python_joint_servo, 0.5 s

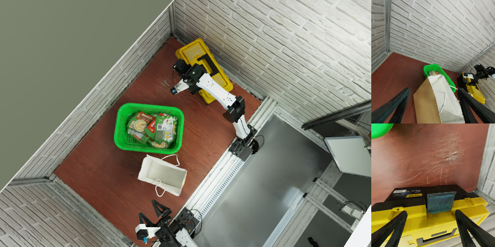R joints -2 119 124 -84 7 -76, 434 -338 190, 18 -13 -98, 94 -28 21, 87. L joints -5 29 66 -48 9 -27, 185 258 393, 95 -23 -21, -11 -87 47, 88. Camera 171 26 1443, 11 -14 -98, -78 -62 0
right.servo_j([-0.030, 2.073, 2.159, -1.462, 0.121, -1.318])
right.gripper.move(0.087)
left.servo_j([-0.086, 0.508, 1.145, -0.840, 0.150, -0.480])
left.gripper.move(0.088)

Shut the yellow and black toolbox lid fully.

right.servo_j([-0.041, 2.136, 2.224, -1.451, 0.128, -1.284])
right.gripper.move(0.088)
